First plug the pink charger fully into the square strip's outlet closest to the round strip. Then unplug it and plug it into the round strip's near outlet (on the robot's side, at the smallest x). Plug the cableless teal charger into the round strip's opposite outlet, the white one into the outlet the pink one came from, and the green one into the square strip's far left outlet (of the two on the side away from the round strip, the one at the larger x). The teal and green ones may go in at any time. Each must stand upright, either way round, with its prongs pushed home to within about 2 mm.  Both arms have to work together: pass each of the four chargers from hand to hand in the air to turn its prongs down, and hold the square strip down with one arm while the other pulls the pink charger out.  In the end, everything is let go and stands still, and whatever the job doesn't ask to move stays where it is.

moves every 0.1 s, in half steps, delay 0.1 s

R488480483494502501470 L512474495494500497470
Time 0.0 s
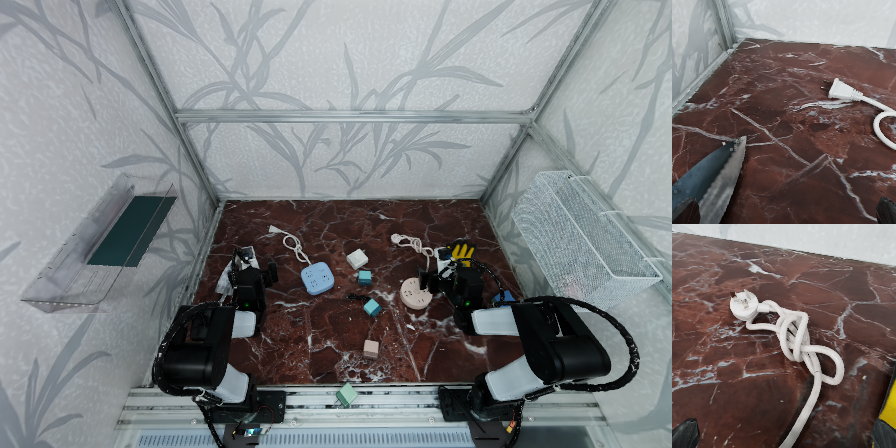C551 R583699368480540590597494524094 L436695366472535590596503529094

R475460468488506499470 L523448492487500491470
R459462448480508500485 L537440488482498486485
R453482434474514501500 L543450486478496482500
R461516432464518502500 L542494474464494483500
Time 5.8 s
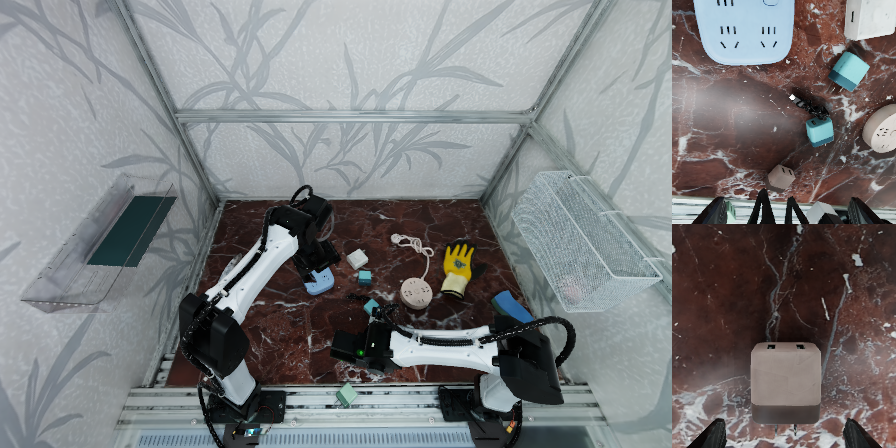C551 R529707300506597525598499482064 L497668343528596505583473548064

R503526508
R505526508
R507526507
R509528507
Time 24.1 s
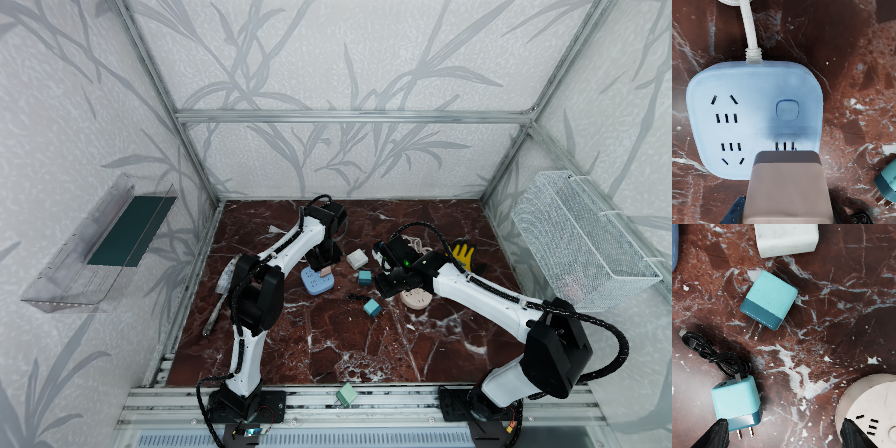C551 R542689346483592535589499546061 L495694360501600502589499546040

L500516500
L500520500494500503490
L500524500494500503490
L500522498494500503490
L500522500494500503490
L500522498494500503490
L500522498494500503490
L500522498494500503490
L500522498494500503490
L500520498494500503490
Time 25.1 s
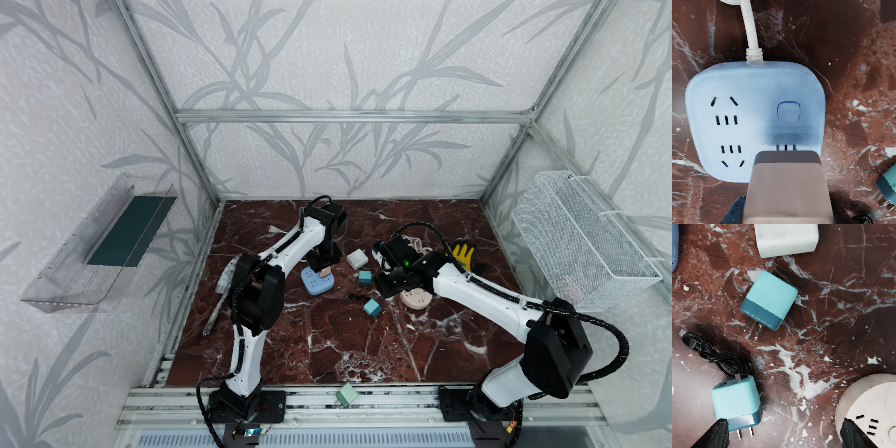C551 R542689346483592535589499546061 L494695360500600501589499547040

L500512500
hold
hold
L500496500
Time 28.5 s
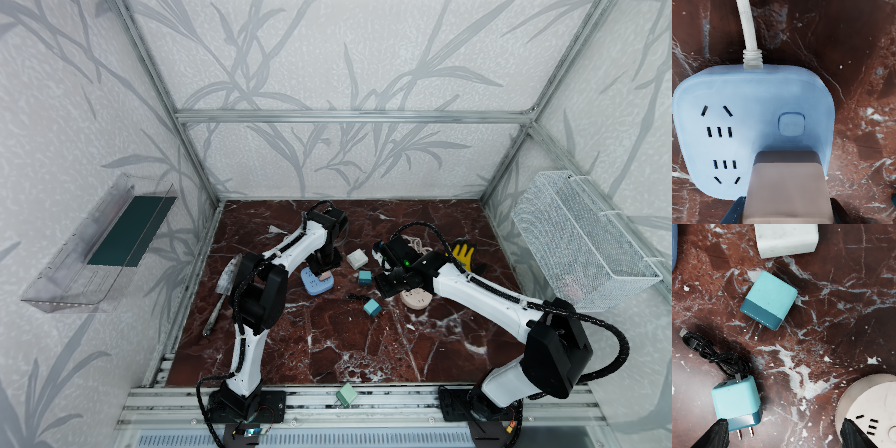C551 R542689346482592535589499546061 L494699360498600501589501546040

hold
hold
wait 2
R482502504 L500502498498500500527
R467500507 L500502498498500500527
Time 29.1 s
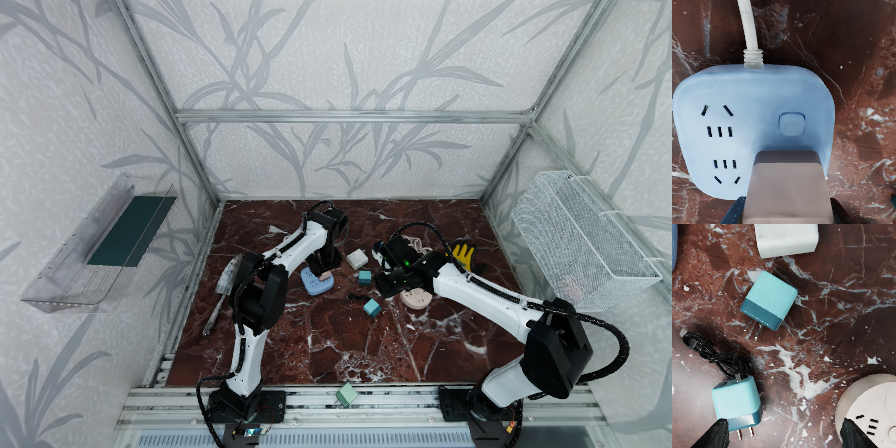C551 R542689346482592535589499546061 L494700360498600501588501547043

R453502511 L500470500498500500519
R453514511 L500438502
R470524505494504497500 L502434502
R472526503493504495500 L496432498499504494460
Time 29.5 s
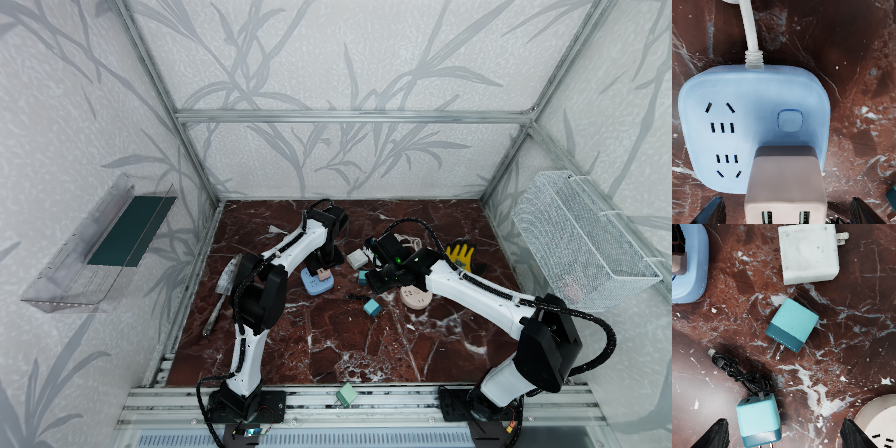C551 R534687348479590537588500548061 L495696361499600502588500547065

R466522505493504495500 L489440489495506492460
R455520509493504495500 L481448490498514480460
R454522507493504495500 L480450498503520466473
R458526504493506495500 L474460501506526455484
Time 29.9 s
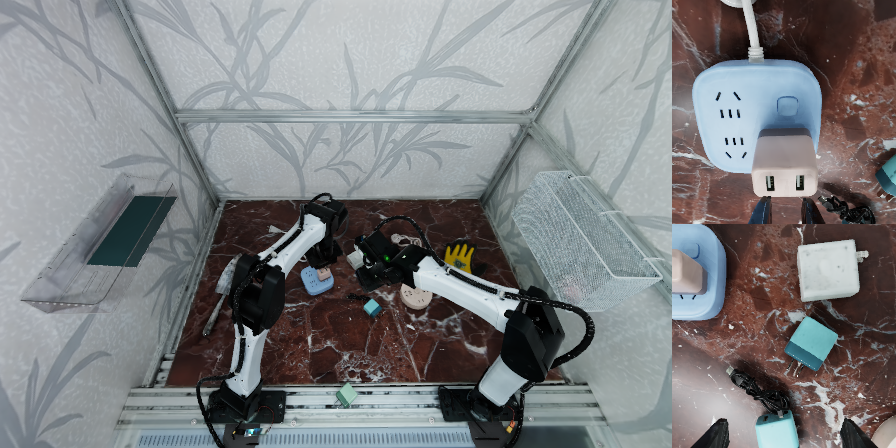C551 R527686350479590538588501548061 L493692360501600500590499544008

R460526504493506493500 L477468506509530449500
R460526504493506493500 L487474511513534444500
R460526506493506493500 L495478513516538440500
R462528504493506493500 L497476514518538440500
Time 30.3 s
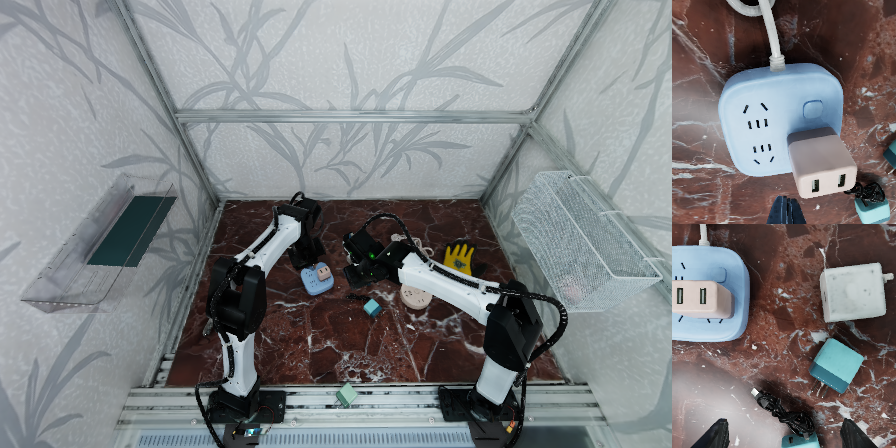C551 R519686352478590538588501548061 L485692360519598498591483537000

R460528504493504491500 L497472514520538438500
R460530504493504491500 L498466516522538438500
R460532504491504491500 L497466514522538438500
R466534501491506491500 L497466514522538438500
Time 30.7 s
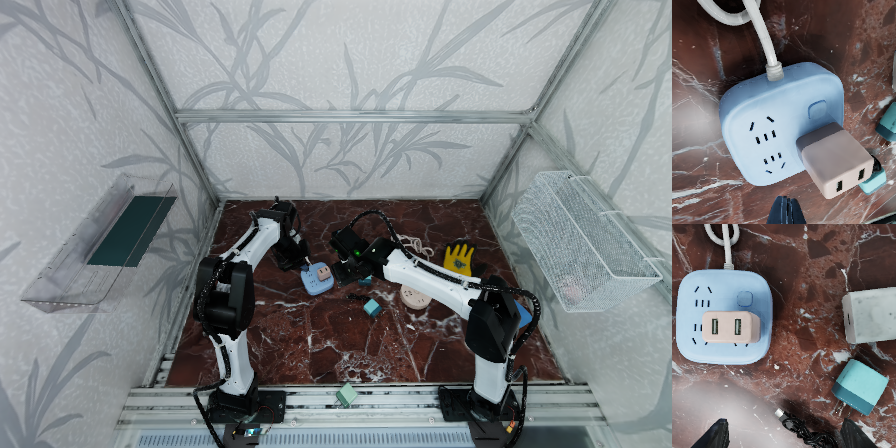C551 R510685354478590538588501547061 L480694360542591497588460525000

R468534501491506491500 L497472510520540438500
R470534501493504491500 L497484506516538438500
R468534501493504489500 L498490504514536440500
R474536501493504489500 L513494505515530446500
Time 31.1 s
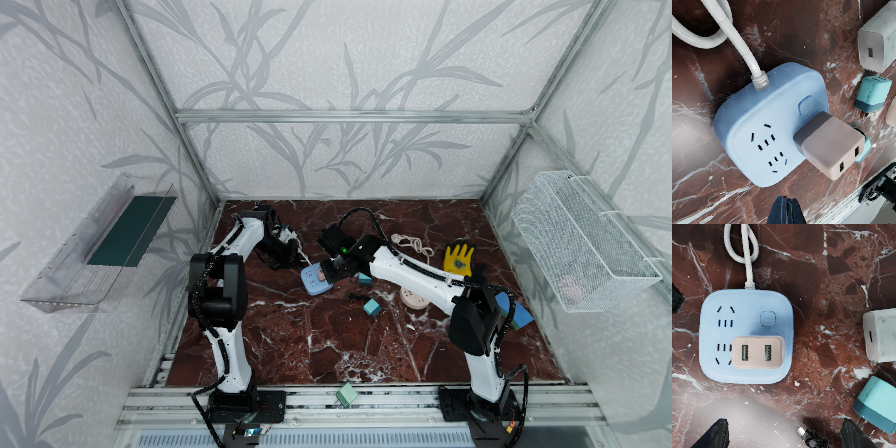C551 R503685355478590538588502547061 L476695362562578493579439510000

R478538498493504489500 L526498503516524454500
R491540495493504489500 L538502502515516464500
R498538496493504489500 L538504502511510473500
R500536496493504489500 L535506505510506479500
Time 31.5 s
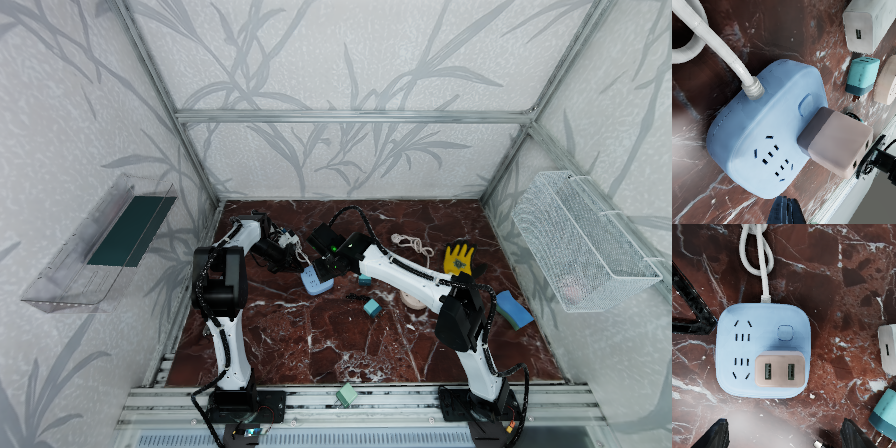C551 R498685356478590538588502547061 L477699361572569489569428501000

R500536496493504491500 L535504509508504483500
R502538496493504491500 L531502509509502485500
R503540494493502491500 L525496510505500485500
R500538496493502491500 L521496508503498486500
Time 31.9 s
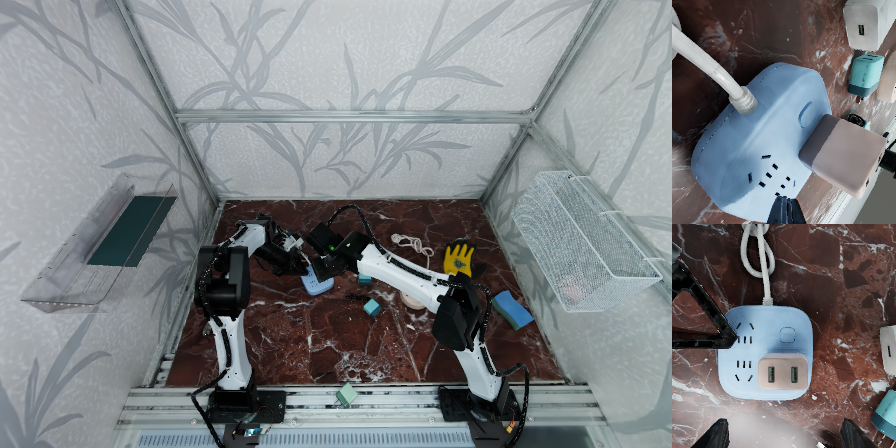C551 R497685356479590538589502546061 L481702360573568488568427498000

R498538496493502491500 L521496508503498486500
R494538497493502491500 L523498506503498486500
R495540494493502491500 L525498506503500486500
R499540494493502491500 L523492508503500486500
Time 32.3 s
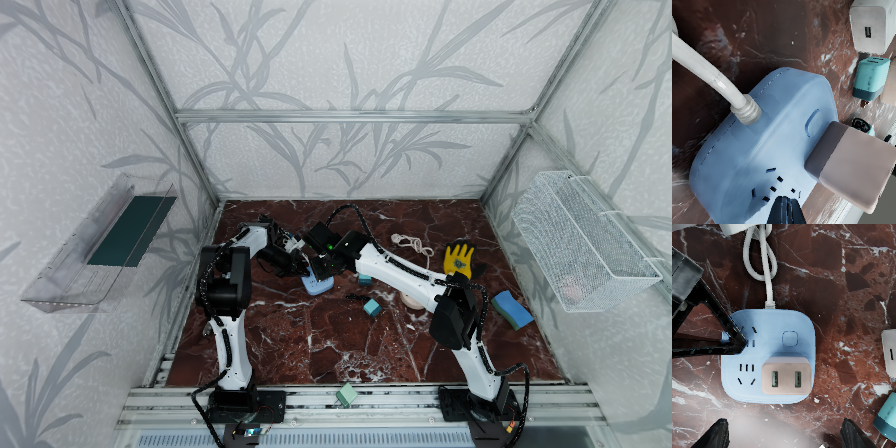C551 R496685357479590538589502546061 L482704360573568489568427498000

R503538494493502491500 L519488508501500486500
R505538493493502491500 L515486507501500486500
R506538495495502490500 L513484505501500486500
R506538495495502490500 L513482505501500486500
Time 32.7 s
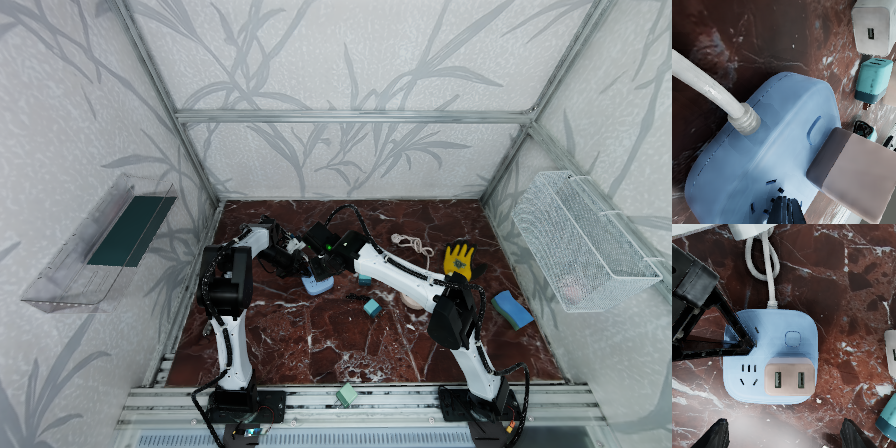C551 R496685357479590538589502546061 L483705361573568489568427497000

R504534496495502490500 L513482505501500486500
R504524496495502494500 L511484505501500488500
R502508498 L509486505501500490500
R502496500 L505488506501500494500
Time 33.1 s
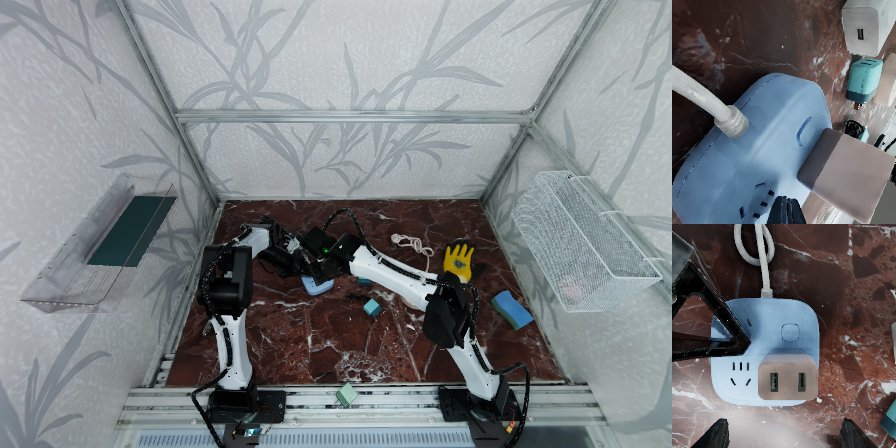C551 R496691356483592535589499545061 L484705361576565489565424498000

R500494500 L502490504
R500494500 L500496502
R500494500
R500494500
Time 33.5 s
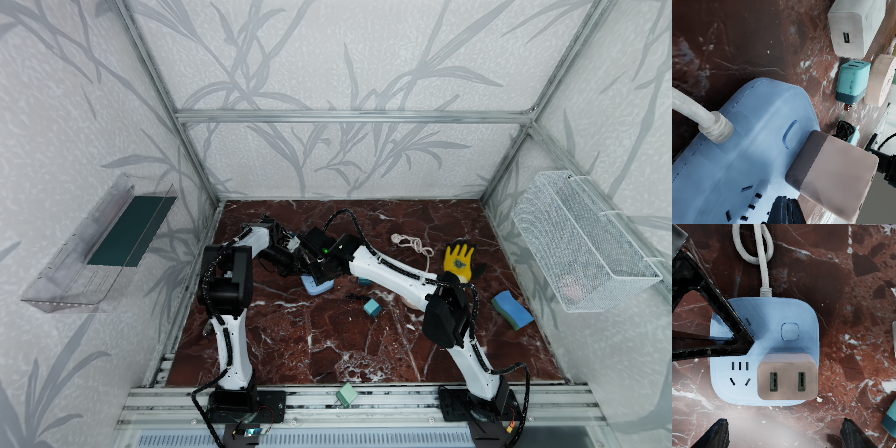C551 R496691356483592535589499545061 L485703361577563489563422497000

R500494500
R500494500
R500494500
R500494500
R500494500
R499508510 L498506500
R496520520504500502500 L500512500
R496522520 L500512500
R496532522 L498516500
R498542522 L498520500
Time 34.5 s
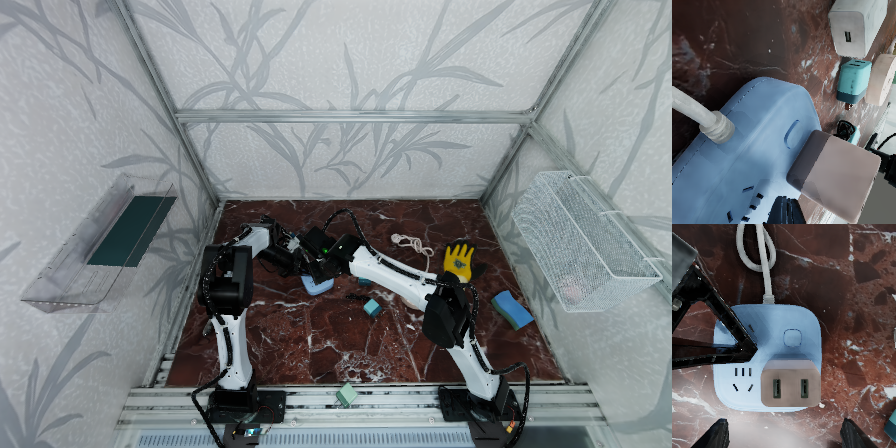C551 R495691357482591537589500545061 L485704361577563489563422498000

R498544520 L498518500
R500550520 L498520496500500504500
R502556520 L495520494
R504556520 L495522494499500506500
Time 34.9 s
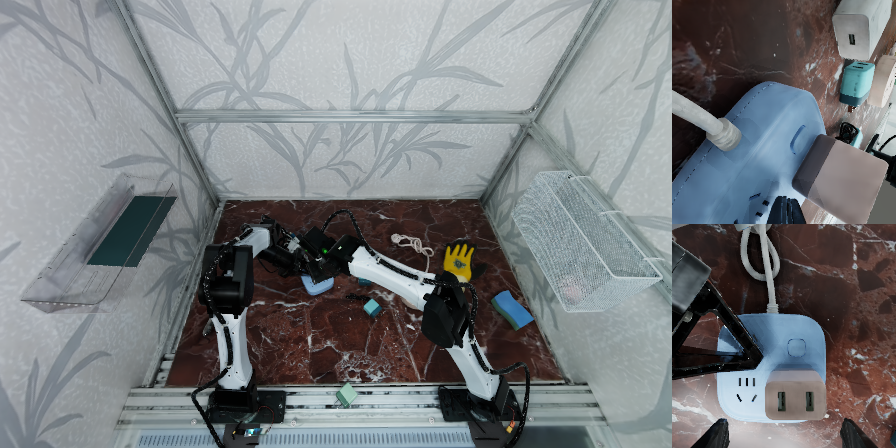C551 R494692358480590538589501545061 L485705362577563489563422497000

R504554518 L493522493499500506500
R504552518 L493524491497500508500
R504552518 L491526491497500510500
R506552516 L491526491497500508500
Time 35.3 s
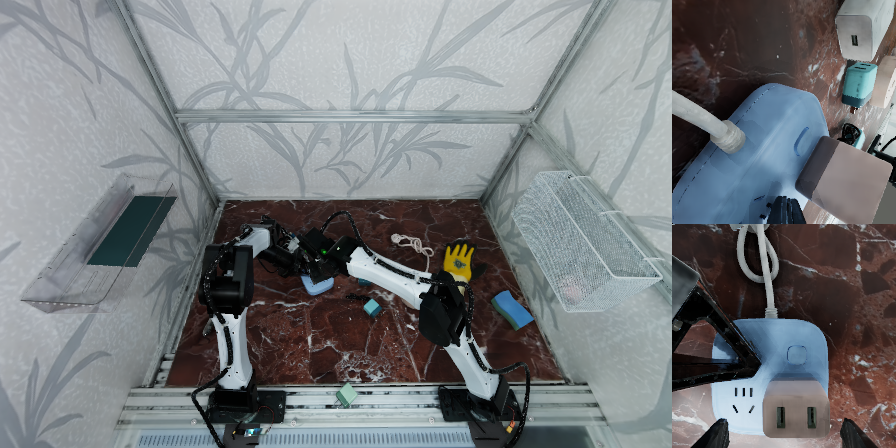C551 R493694359480590538589501545061 L484705362577563490563423497000

R505546514 L491526491497500508500
R507542511 L493522491497500506500
R507540511 L495520490497500506500
R509540511 L495518490499500506500
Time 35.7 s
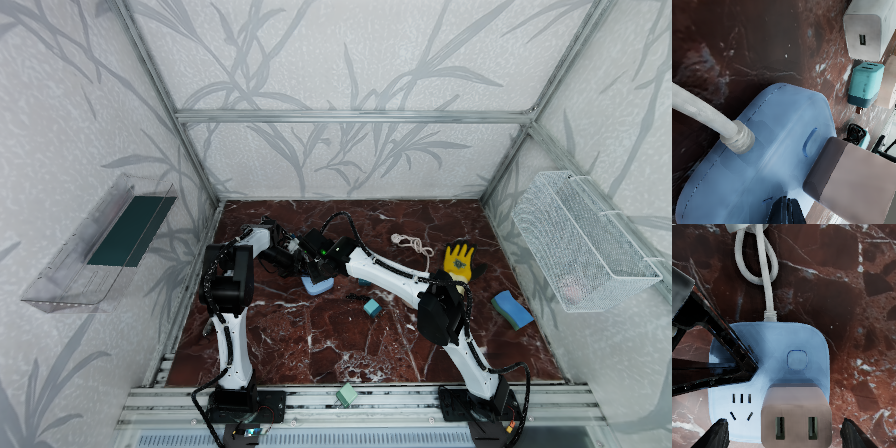C551 R493695360480590538589501545061 L484706362576564489564424497000

R509540509 L495518490499500506500
R509536507 L495516492
R504524504 L493516493499500506500
R500508500 L493514495499500506500
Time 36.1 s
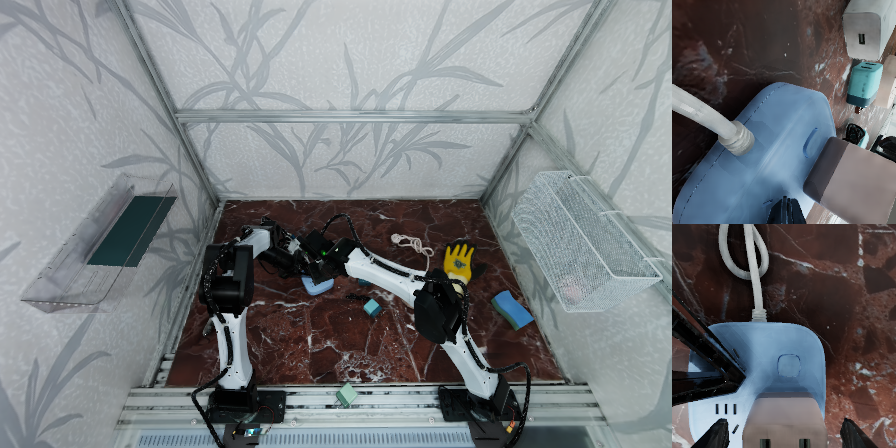C551 R494700361483591537589499545061 L484706361577563490563423497000

R496496500 L493514495497500506500
R498494498 L493514495497500508500
R498494498 L493514495497500508500
R500496498 L493512495497500508500
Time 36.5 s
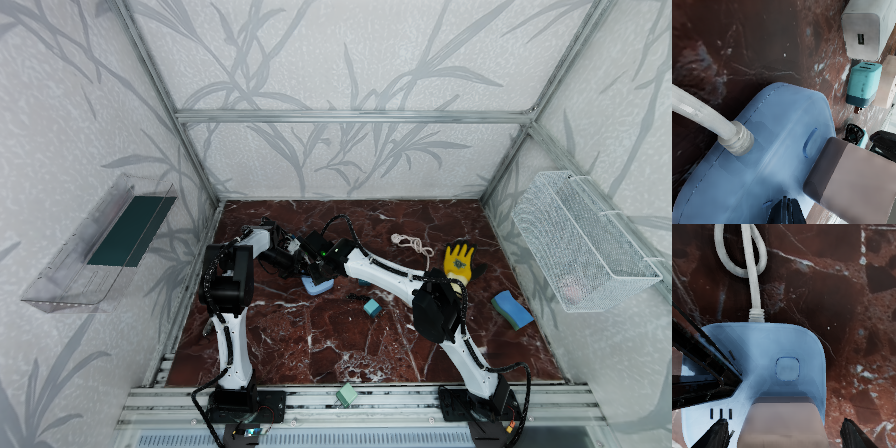C551 R494701361483591537589499545061 L484706361577563490563422497000

R498496498 L493512495497500508500
R498496498 L493512495497500508500
R498494498 L493512495497500508500
R500496498 L493512495497500508500
R500496498 L493512495497500508500
R500496498 L493512495497500508500
R500496498500498502466 L487530491495502513500
R500496498500498502466 L481548490494502519500
R498494498500500502483 L472562485492504525500
R500494500500500502488 L466576481491504531500
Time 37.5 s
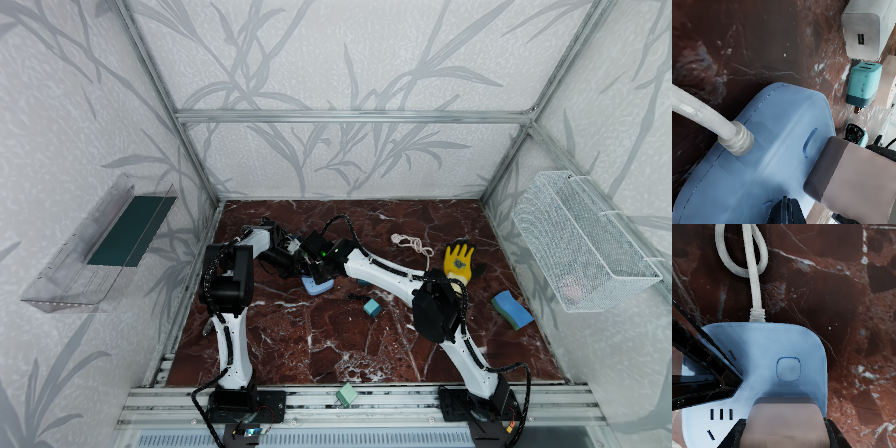C551 R494701361482591537589499545040 L484706361577563490563422497000

R493478507505500506488 L462584478489504535500
R487460513509500511488 L457592476488506537500
R483444516513500513490 L457592474488506537500
R480430520516500517490 L457590474488506537500
R482424520516502515490 L457590474488506537500
R482418520516502515490 L457590474488506537500
R482414520516500515490 L457590474488506537500
R482412520516502515490 L457590474488506537500
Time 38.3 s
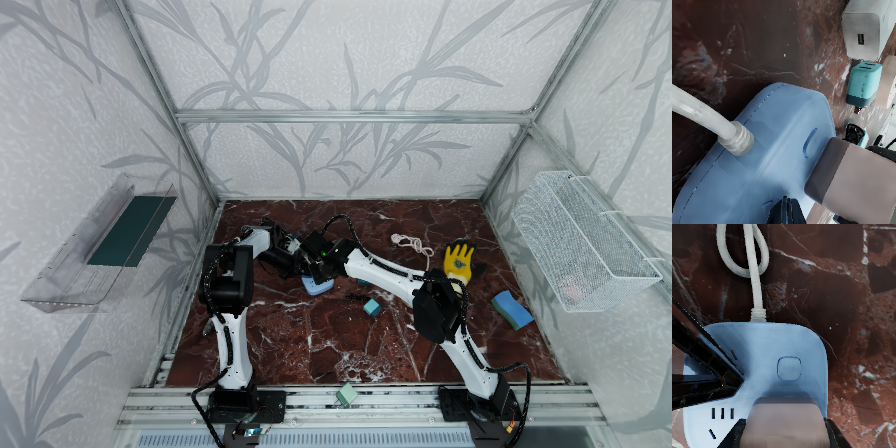C551 R494701361482591537589499546040 L484706361577563490563422497000

R482412520516502515490 L457590474488506537500
R482414520516502515490 L457592474488506537500
R482414522516502517490 L457590474488504537500
R482414522516502517490 L457590474488504537500
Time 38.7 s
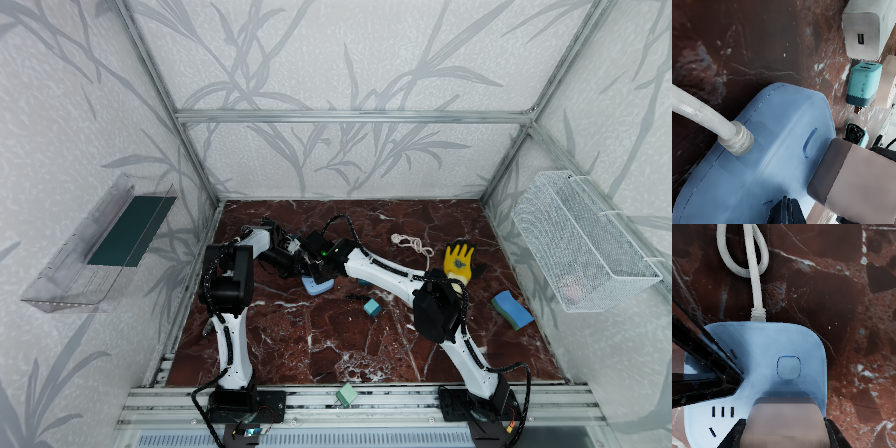C551 R494701361482591536589499546040 L484706361577563490563422497000

R485416516511500511490 L457590474486504538500
R491420509507500507490 L457590474486504538500
R495438507505500506490 L464576478487504531500
R509488493 L470564481489504527500
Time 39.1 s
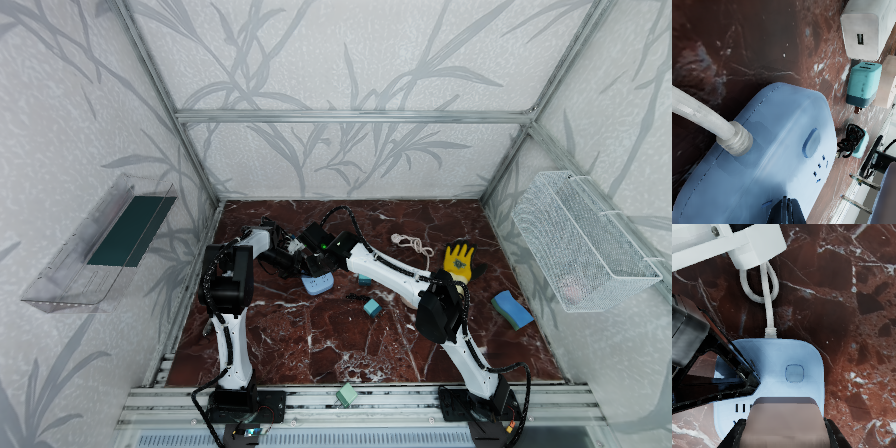C551 R491689363477588541589502546040 L484706361577563490563422496000

R519534486491500487490 L474556484490502523500
R519550484488500483490 L479548488492502521500
R517548486488500485490 L481544490494502519500
R513544491491500487490 L483538492494502517500
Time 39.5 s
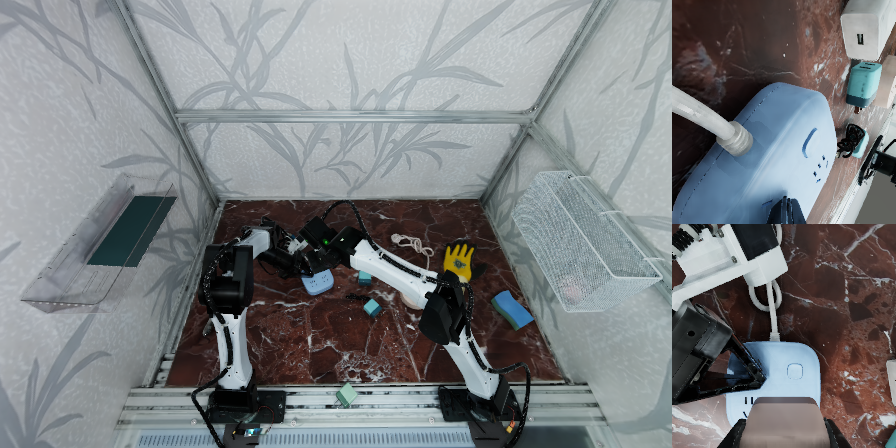C551 R492685363476588541589503546040 L484706361577563490563422496000

R511544493491500489490 L485534491493502515500
R509544493491500489490 L487528493495500513500
R507544493491500489490 L489524495495500511500
R507544493491500489490 L491522495495500509500
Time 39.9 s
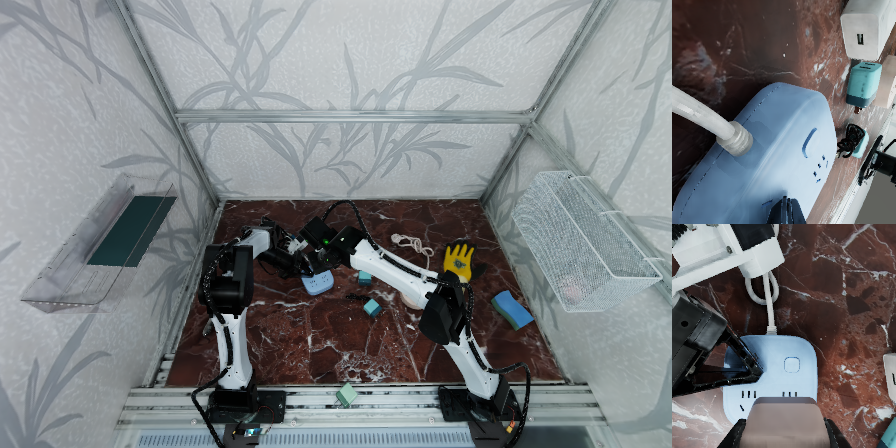C551 R493685362478589540589502545040 L484706361577563490563422496000

R506548495491500489490 L491522495495500509500
R507554493491500489490 L491522495495500509500
R506552495491500489490 L491522495495500509500
R506546495493500491490 L491522495495500509500
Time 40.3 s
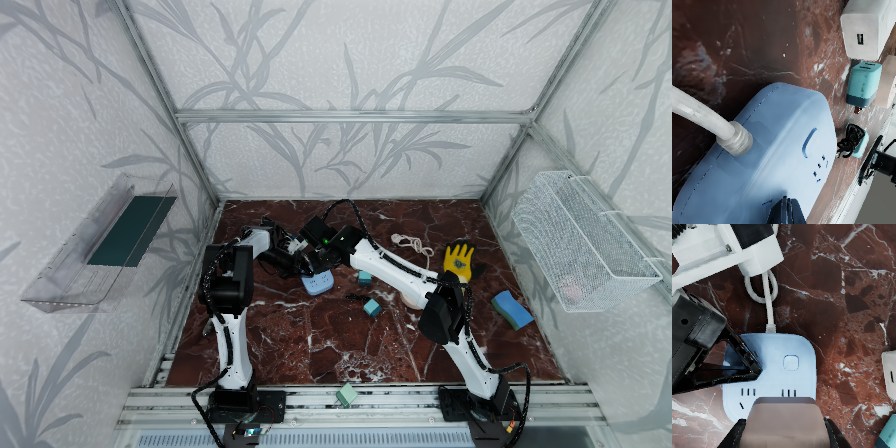C551 R493686362479589539589501545040 L484706361577563490563422496000

R504532496495500494490 L491522495495500509500
R502512498 L491522495495500509500
L491522495495500509500
L491522495495500509500
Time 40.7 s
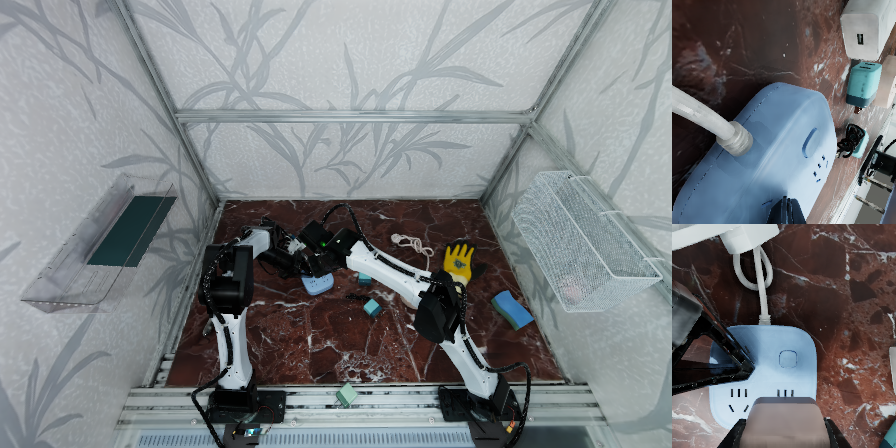C551 R494691361482591537589499545040 L484706361577563490563422496000

R498496500 L491522495495500509500
R498492502 L491522495495500509500
R498490502 L491522495495500509500
R498490502 L491522495495500509500
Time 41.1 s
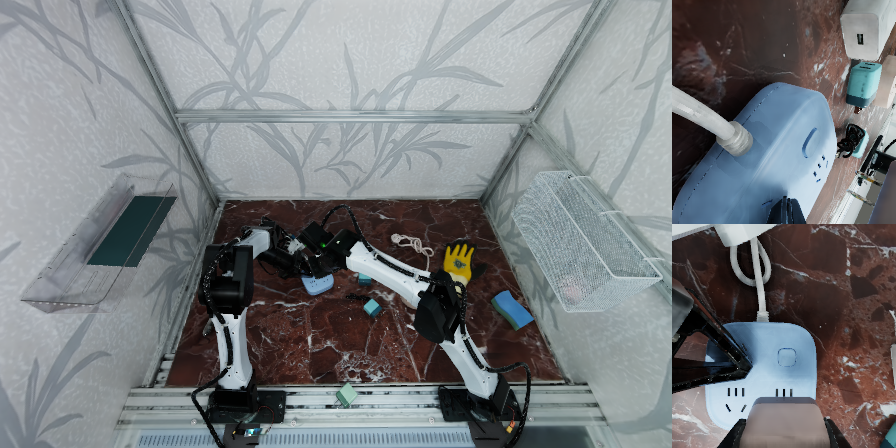C551 R494692361483592536589499545040 L484706361577563490563422496000

R498490500 L491522495495500509500
R498488500 L491522495495500509500
R498488500 L491522495495500509500
R500488500 L491522495495500509500
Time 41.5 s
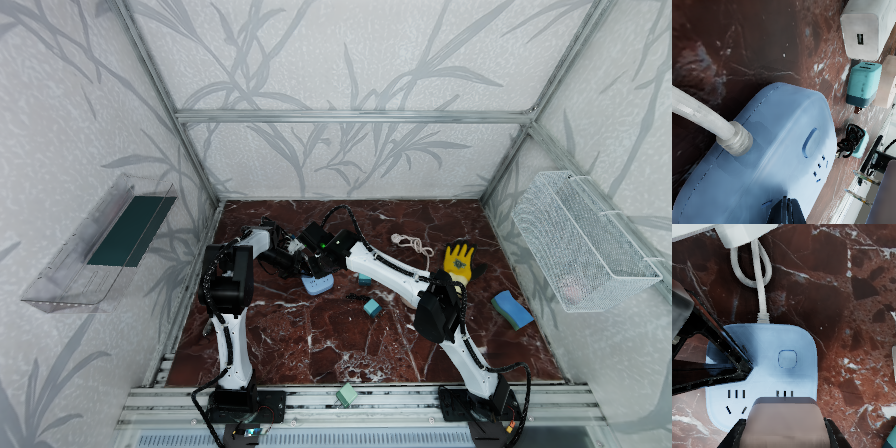C551 R494692361482591536589499545040 L484706361577563490563422496000

R518470496 L496512498498500504500
R535454490500502502490 L500500500500500500500
R561452484500504502490 L500494500
R579460484500506502490 L500488500
R585476483500508500490 L500484500
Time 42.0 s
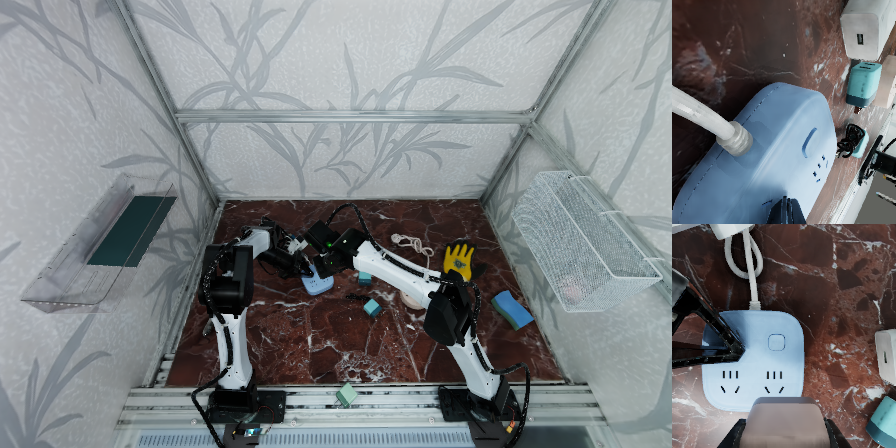C551 R500687359483591537590499544040 L484706361577563490563422496000

R579488488502506502490 L486472501
R575496488502506502490 L472460503
R579498486502506502490 L462450504
R552494495 L469450507
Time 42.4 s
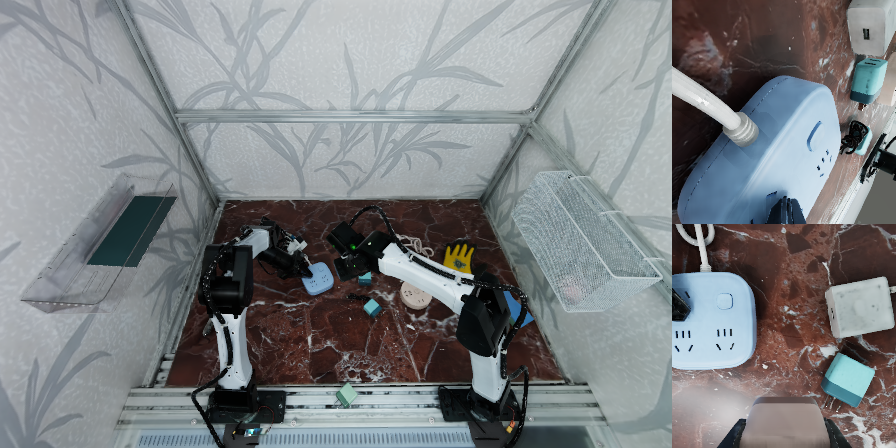C551 R515685355486592537592498540040 L483706361575565489565424497000

R552490495502502504490 L487438509506500499540
R556494492502502504490 L505428508508500501540
R577500482500504500490 L511416509513498505540
R557498488 L505434510511496507525
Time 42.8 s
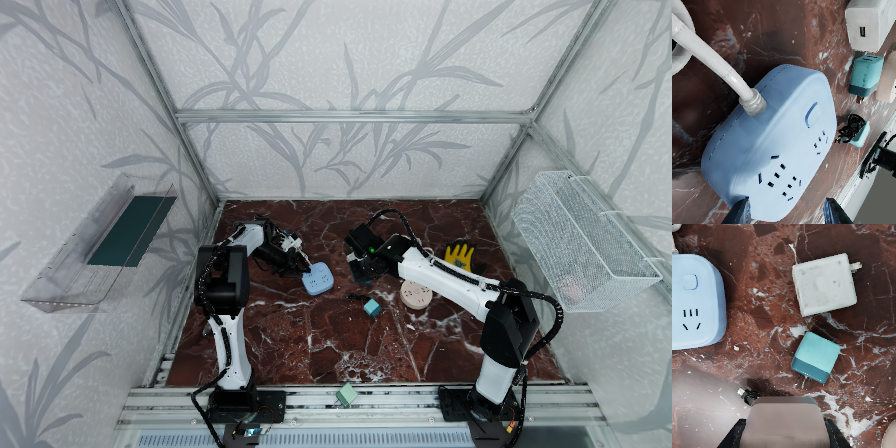C551 R526685353486592538593499537040 L479702361573567489568426498042

R553494491502502502490 L529420507513496509517
R557498488502502502490 L549410505513494513505
R579504482498504500490 L565398506518494516500
R557500488 L549410511517492510500
